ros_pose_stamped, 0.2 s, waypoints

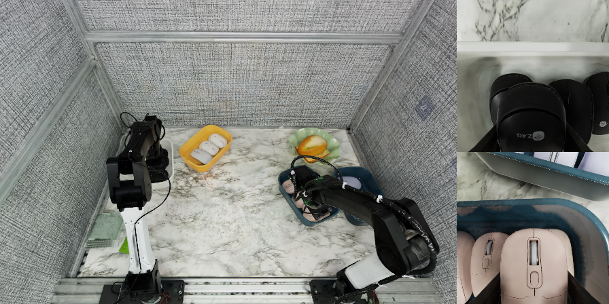R 284 -275 59, 28 -41 -86, -90 -41 -10, 58. L 459 377 63, 6 18 -98, 98 17 10, 59. Camera -130 69 881, 63 -1 -77, 0 -100 1
right_pose: {position: {x: 0.2842, y: -0.2751, z: 0.0594}, orientation: {x: 0.806, y: -0.532, z: 0.241, w: 0.098}}
right_gripper: {position: 0.0579}
left_pose: {position: {x: 0.4590, y: 0.3765, z: 0.0627}, orientation: {x: -0.636, y: -0.765, z: -0.091, w: 0.035}}
left_gripper: {position: 0.0593}

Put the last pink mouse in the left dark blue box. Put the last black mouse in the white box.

right_pose: {position: {x: 0.2934, y: -0.2710, z: 0.0542}, orientation: {x: 0.805, y: -0.534, z: 0.246, w: 0.087}}
right_gripper: {position: 0.0360}
left_pose: {position: {x: 0.4651, y: 0.3763, z: 0.0584}, orientation: {x: -0.635, y: -0.765, z: -0.103, w: 0.027}}
left_gripper: {position: 0.0411}
